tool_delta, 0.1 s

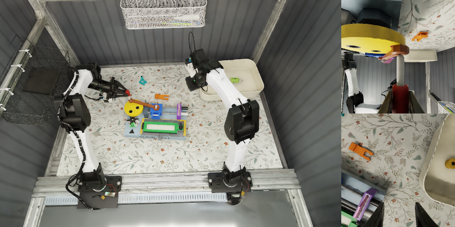R 93 778 616, -16 90 40, 92 -1 40, 43. L -250 804 593, 84 54 1, -2 1 100, 19. Camera 959, -2 86 50, 100 3 0

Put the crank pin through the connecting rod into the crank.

R500500500500500500501 L504500502500500500481
